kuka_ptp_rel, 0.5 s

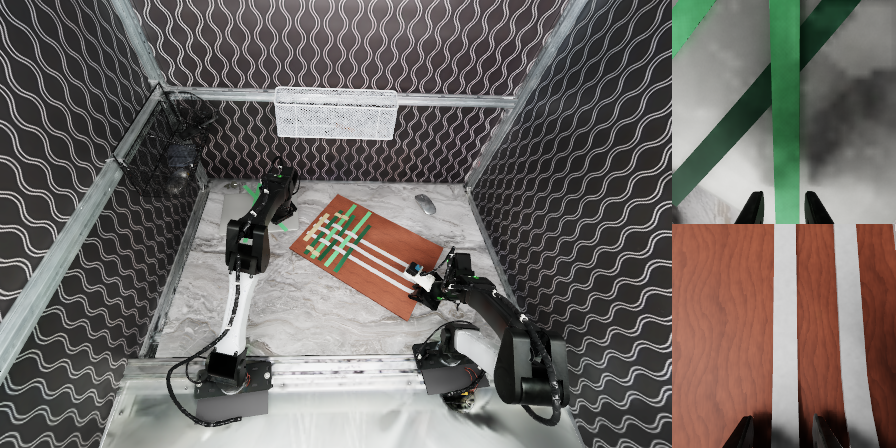R joints -10 57 19 -33 -29 -55, 190 -256 26, 36 43 -82, 76 -65 -1, 34. L joints -18 146 135 -69 -14 -50, 518 183 39, 22 18 -96, 56 -83 -3, 25. Camera -142 83 885, 59 -11 -80, -12 -99 4

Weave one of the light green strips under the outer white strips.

R: GRIP(34.0)
L: PTP_REL {A1 -0.03, A2 -0.24, A3 -3.95, A4 4.11, A5 -0.70, A6 -0.21}
L: GRIP(23.6)
